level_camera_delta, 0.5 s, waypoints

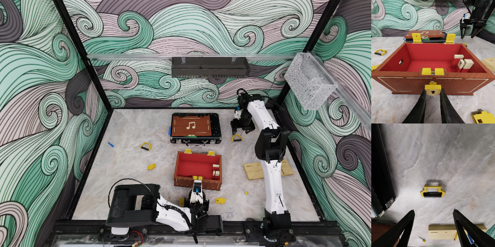R 306 798 617, 0 100 -1, 99 0 10, 73. L 49 794 300, 10 30 95, 100 -1 -10, 25. Camera 871, 0 76 65, 100 0 0

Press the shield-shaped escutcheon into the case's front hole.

R500500500500500500501 L500503500499501501475
